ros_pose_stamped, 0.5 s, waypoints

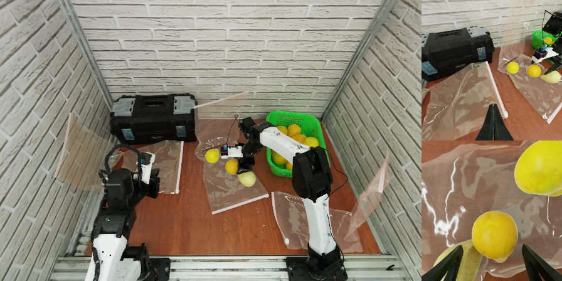R 403 -62 63, -1 34 -94, 100 3 0, 82. L 266 252 228, 86 -31 -41, -34 -94 -1, 0. Camera -127 67 883, 63 -1 -78, -1 -100 0
right_pose: {position: {x: 0.4033, y: -0.0621, z: 0.0626}, orientation: {x: -0.687, y: -0.706, z: -0.119, w: 0.122}}
right_gripper: {position: 0.0818}
left_pose: {position: {x: 0.2663, y: 0.2523, z: 0.2279}, orientation: {x: 0.827, y: -0.149, z: 0.534, w: 0.091}}
left_gripper: {position: 0.0000}

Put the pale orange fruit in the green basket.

right_pose: {position: {x: 0.4061, y: -0.0448, z: 0.0354}, orientation: {x: -0.676, y: -0.713, z: -0.131, w: 0.133}}
right_gripper: {position: 0.0819}
left_pose: {position: {x: 0.2663, y: 0.2518, z: 0.2285}, orientation: {x: 0.829, y: -0.147, z: 0.532, w: 0.089}}
